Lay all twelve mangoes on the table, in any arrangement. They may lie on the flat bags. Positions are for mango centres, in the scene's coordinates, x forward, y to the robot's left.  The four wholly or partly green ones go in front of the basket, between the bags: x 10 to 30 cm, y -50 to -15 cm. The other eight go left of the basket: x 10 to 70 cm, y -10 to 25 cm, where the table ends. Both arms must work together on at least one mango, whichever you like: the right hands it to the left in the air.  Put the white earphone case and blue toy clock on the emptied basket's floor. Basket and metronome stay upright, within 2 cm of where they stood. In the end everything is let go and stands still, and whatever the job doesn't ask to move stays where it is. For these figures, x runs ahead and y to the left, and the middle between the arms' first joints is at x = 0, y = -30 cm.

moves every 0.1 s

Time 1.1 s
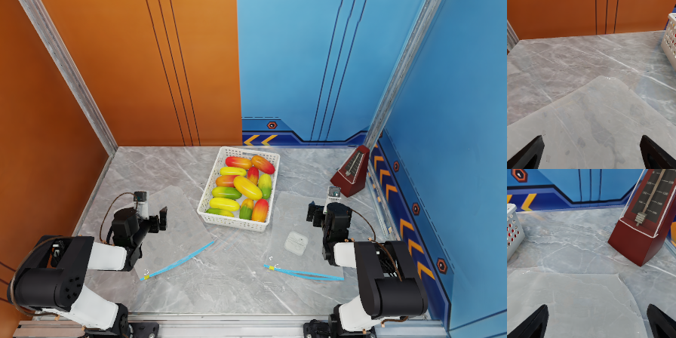C549 R569701384514543589599498486095 L414705382501541591600505497094

L506494501498500497488
L511489502497500493488
L524479504493499486493
L536470508491498480500
L550467508484495473500
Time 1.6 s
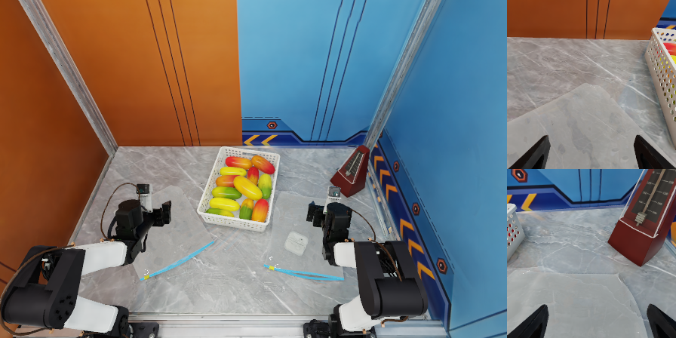C549 R569701384514543589599498486095 L423697385508544590600491495083

L556472505476492468500
L560477501470487467500
L559480497466483468500
L558485495463479471500
L557491494460476473500
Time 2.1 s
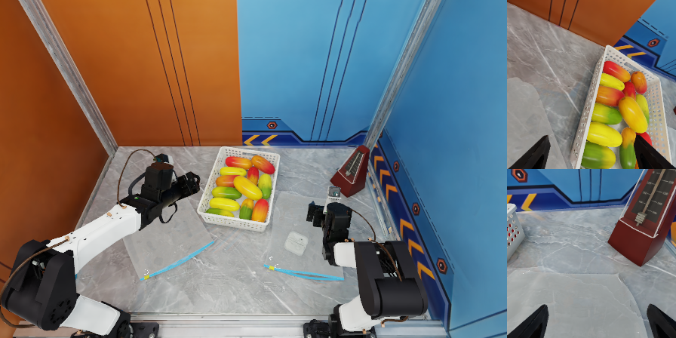C549 R569701384514543589599498486095 L452678391523559577587452511083

L555493492461472477500
L553492491462469481500
L546494490465468486500
L539495490468468489500
L526501488472471494500
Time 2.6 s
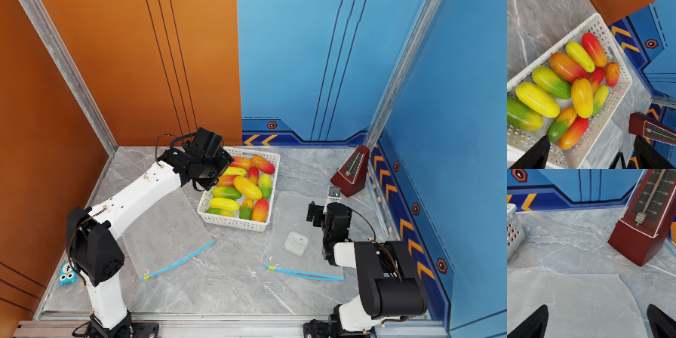C549 R569701384514543589599498486095 L480667395524577559562441552083

L518504487475474497500
L508508485480479501500
L501510486484483503500
L493513485488488505500
L490513488491492506500
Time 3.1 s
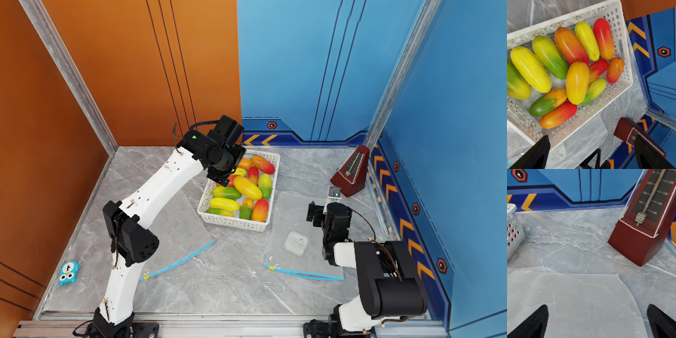C549 R569701384514543589599498486095 L487665394518585550546448572083

L489512490494495506500
L492509494496497505500
L494507496497498505500
L495507496497498504500
L496506497498499504500
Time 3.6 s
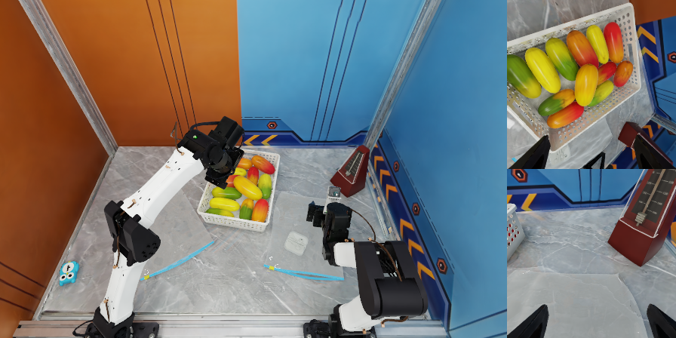C549 R569701384514543589599498486095 L485667393514587547545452575083

L498505498
L499503499
hold
hold
L501498501
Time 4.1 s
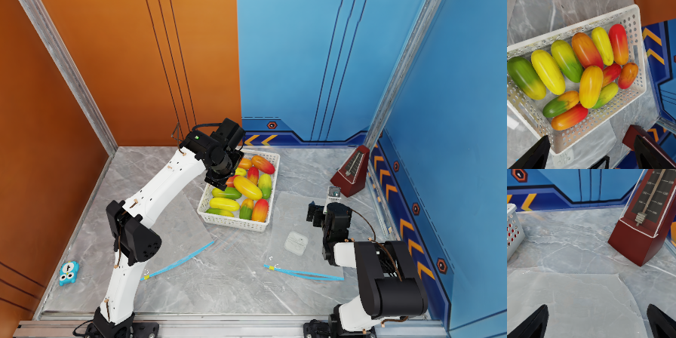C549 R569701384514543589599498486095 L484668392511588546546455576083

L501498501
hold
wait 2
L503510503499502500500
L507519507499503500500
L512537514498506500500
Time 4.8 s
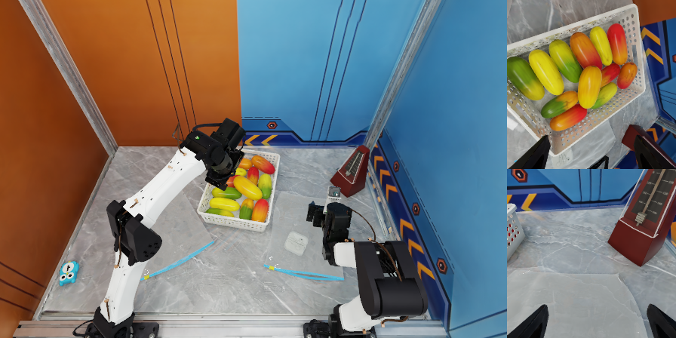C549 R569701384514543589599498486095 L485669393512588546547454576083

L518552520496509500500
L522561524496511500500
L525563526496513498500
L521556525497512498500
L518548525498511497500
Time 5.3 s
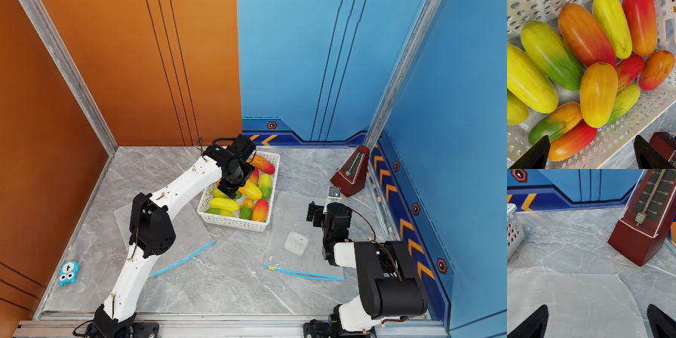C549 R569701384514543589599498486095 L493694400514592537557462573083

L515539523500509496500
L515530522501507495500
L514521519502505495500
L512518518503504495500
L510517515502502496500
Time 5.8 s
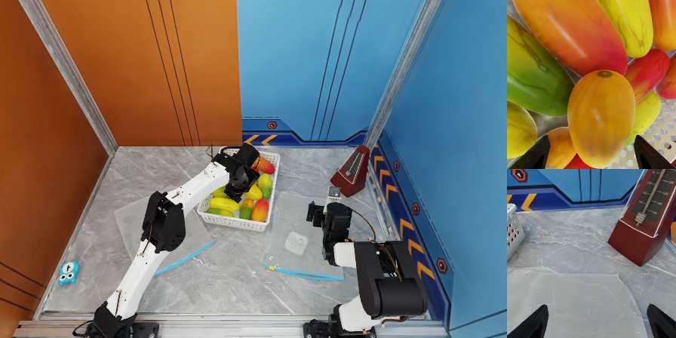C549 R569701384514543589599498486095 L497708405517592535561462570083

L508517514502502496500
L505512511501501497500
L503505508501501497500
L502499507501501497500
L502495507502501497500
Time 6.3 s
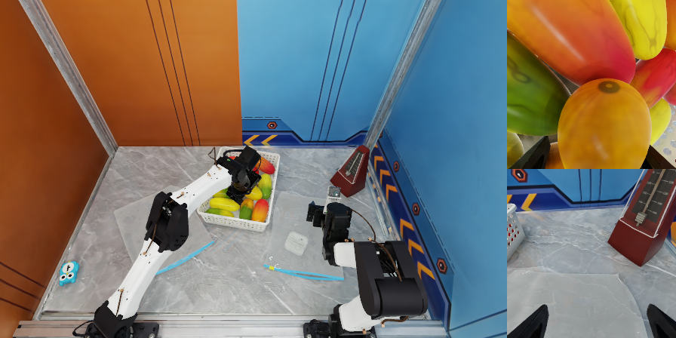C549 R569701384514543589599498486095 L499712407517592535561462569083

L502496507501501497500
L501498506501501497500
L500499505
L499501503
L499502500
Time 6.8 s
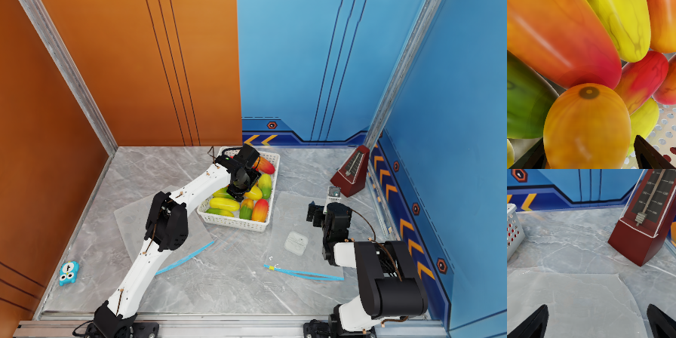C549 R569701384514543589599498486095 L499711409520591537560459568083

L499502498
L500503498
L499502498
hold
hold
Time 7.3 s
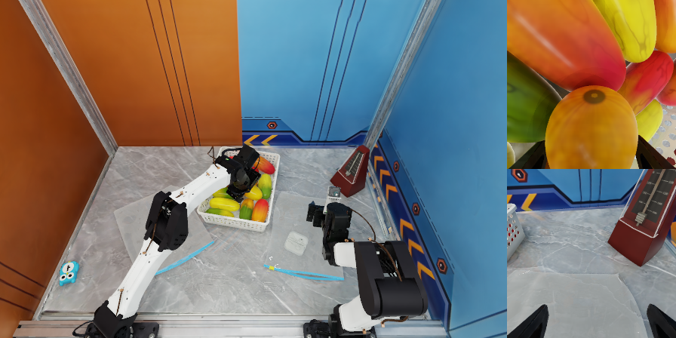C549 R569701384514543589599498486095 L499712408520591536561460568083

hold
L500497500
L500497500
L500497500500500500463
L500497500500500500463
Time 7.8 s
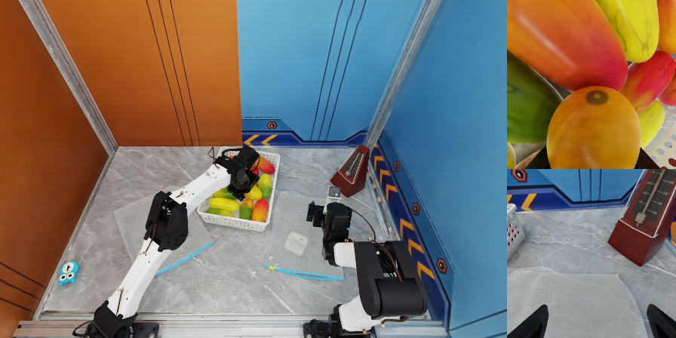C549 R569701384514543589599498486095 L499712408520591536561460568059

L500497500500500500482
L500497500500500500493
L500497500500500500493
L500497500500500500493
R493497501498497498462 L497486498
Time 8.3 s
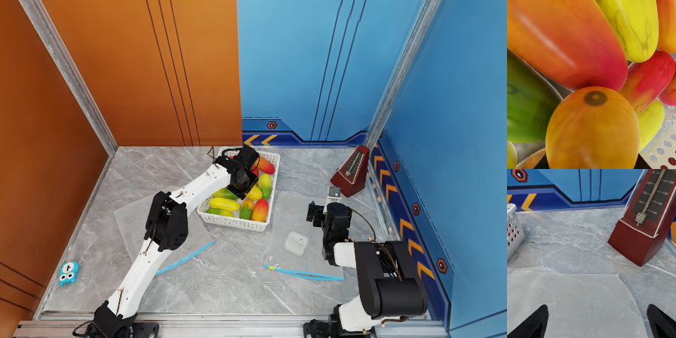C549 R569701384513543589599498486086 L499712408520591536561460569053

R487493502495493497462 L493476496
R473487504491486493480 L487461492
R462478507489480491500 L482444490
R449474507485473488500 L472429488
R443479503480469485500 L466422487502500499490
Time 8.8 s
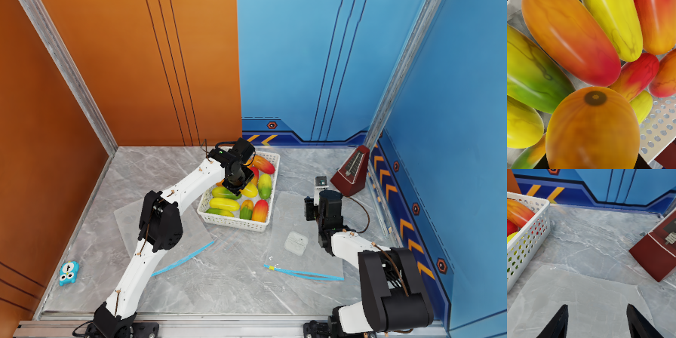C549 R556694388500551586599488507057 L493700405519592534561462569053

R439485499477466483500 L447436490498503502490
R439490494476464483500 L431456492493505505504
R439499492474463482500 L417476494488507506500
R439507490473462482500 L411487494485508506500
R438511488474461483500 L413492492484509504500
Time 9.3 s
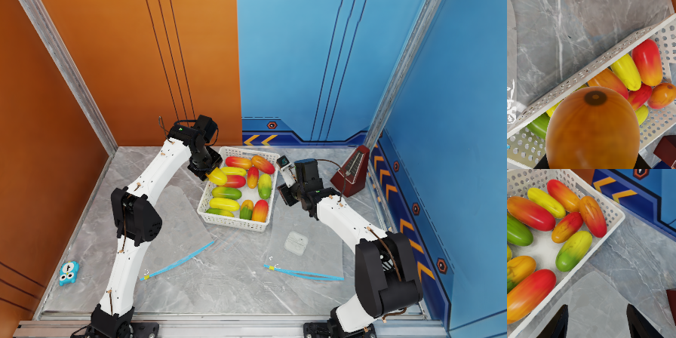C549 R531685393477570568582476552057 L463685407516595526564470571053

R438512487475461484500 L418495490485510502500
R438515486476460486500 L424517489483511500500
R437518486477460487500 L426537488480510498500
R438526485477460489500 L440554490482509497500
R440532483477460490500 L453562493485508495500
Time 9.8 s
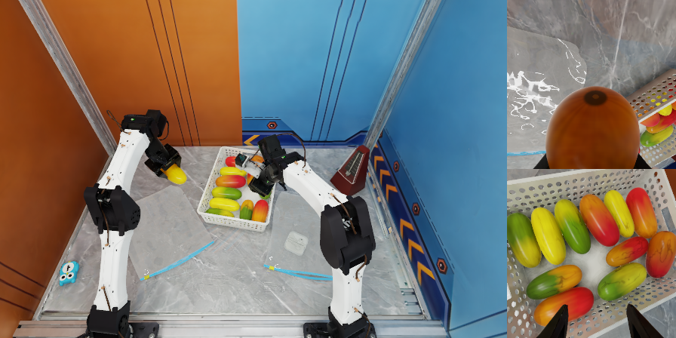C549 R503689397464586536543482588057 L429690406517598509566481572053

R450535482479465492500 L474564496490507495500
R459535480481470494500 L489556505498506495500
R473528478484477495500 L502548510502505496500
R482520480487482497500 L507540512503504497500
R491511481490489498500 L509531512504502498500
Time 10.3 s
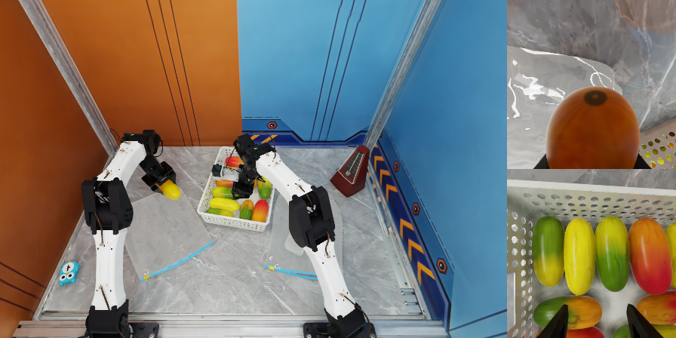C549 R488700396463592511513493599057 L423709405521598502569484570053

R497505484492493499500 L508530509502501498500
R500503485493496500500 L507530504
R499502488494497500500 L508527502
R499503490494497500500 L507522500
R499503490495498500500 L507517498
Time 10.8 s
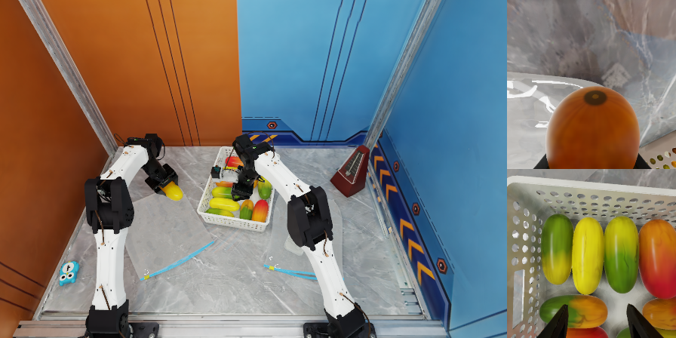C549 R488700394464593507510497599057 L424715408522598505569481570053

R499503492496498500500 L507514497
R500503493497499500500 L507513496
R500503495 L507513495497501499535
R500503497 L507513494497501499535
R500503498 L506512494497500499520
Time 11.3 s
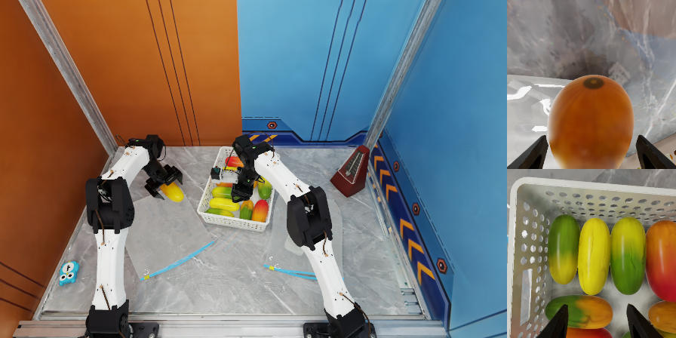C549 R488700392463593504509499600057 L425717408522597504570481569087

R500503499 L504508496
R500501500 L502504499
hold
hold
hold
